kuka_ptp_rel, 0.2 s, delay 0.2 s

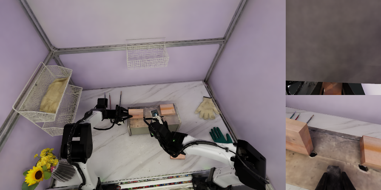R joints 53 87 53 -3 38 19, 320 -29 173, 86 15 -48, 22 -97 10, 22. L joints -4 113 72 -21 86 -119, 374 110 176, -5 -100 -7, 100 -5 -3, 21. Camera -50 55 882, 63 -4 -78, -8 -100 -2

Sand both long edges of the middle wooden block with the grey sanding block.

R: PTP_REL {A1 -0.07, A2 0.82, A3 -1.18, A4 2.08, A5 -0.10, A6 0.09}
R: GRIP(0.0)
L: PTP_REL {A1 -0.03, A2 0.31, A3 0.48, A4 -1.13, A5 0.18, A6 0.83}
L: GRIP(0.0)
